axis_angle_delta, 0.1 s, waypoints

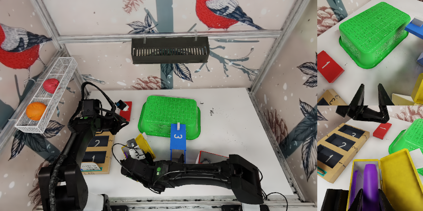R 206 169 166, 72 41 -56, 49 -87 0, 21. L 366 225 191, 48 -60 -64, -78 -62 0, 19. Camera -109 48 894, 63 2 -78, 0 -100 -3

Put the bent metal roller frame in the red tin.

right position: 0.0 0.2 -0.4; rotation: 0.53 0.28 0.80 0.7; gripper: 3.3
left position: 0.0 0.0 0.0; rotation: -0.43 0.38 -0.82 0.7; gripper: 2.1
